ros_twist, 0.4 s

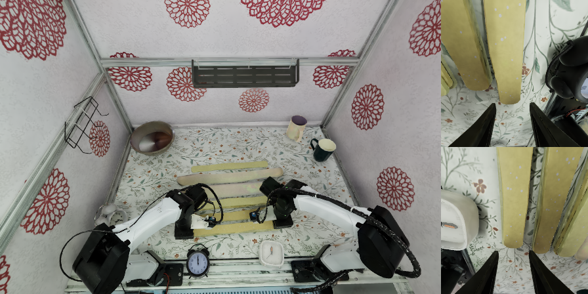R 171 -165 59, -1 -2 -100, 100 9 -1, 49. L 142 199 53, -4 5 -100, -100 -5 4, 49. Camera -119 70 892, 63 -2 -77, -3 -100 0

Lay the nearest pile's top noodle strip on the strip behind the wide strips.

right_twist: {linear: {x: 0.000, y: 0.000, z: 0.000}, angular: {x: 0.00, y: 0.00, z: 0.00}}
right_gripper: {position: 0.050}
left_twist: {linear: {x: 0.001, y: 0.000, z: -0.001}, angular: {x: 0.00, y: -0.01, z: 0.01}}
left_gripper: {position: 0.050}
